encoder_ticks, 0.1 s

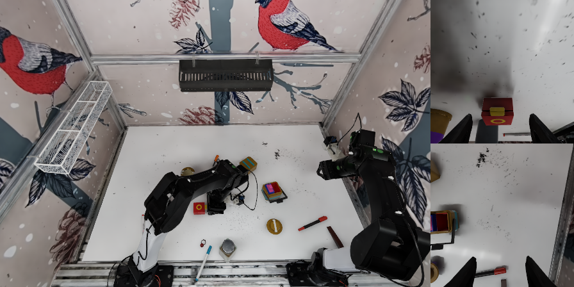R joints -18 81 76 -62 -11 -26, 312 -375 189, 41 7 -91, 17 -99 0, 53. L joints -49 120 91 -76 -11 37, 243 72 48, -2 34 -94, -100 -4 1, 63. Camera -119 49 883, 64 0 -77, -1 -100 -1
1838,2968,2908,1343,1926,1750,53,1495,3414,3089,1185,1919,2466,63

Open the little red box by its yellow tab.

1838,2968,2908,1343,1926,1750,52,1505,3411,3042,1238,1911,2481,62
